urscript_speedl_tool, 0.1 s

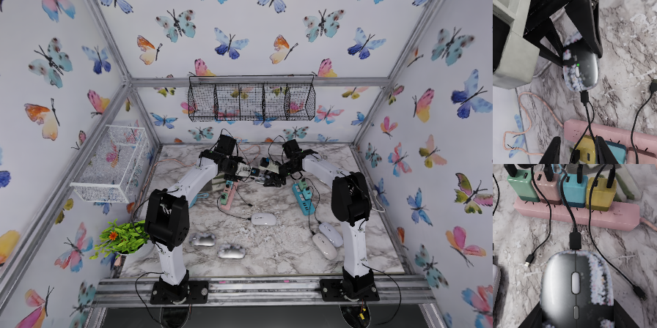R 92 789 538, -71 70 1, 6 4 100, 54. L -9 718 528, 50 80 34, -23 50 -83, 30. Camera 884, 0 78 63, 100 0 0

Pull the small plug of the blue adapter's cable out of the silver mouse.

speedl(in_tool([0.000, 0.000, 0.000, 0.00, 0.03, -0.01]), a=5) # right
rq_move(135) # right
speedl(in_tool([0.002, -0.003, 0.030, 0.00, 0.00, 0.00]), a=5) # left
rq_move(174) # left
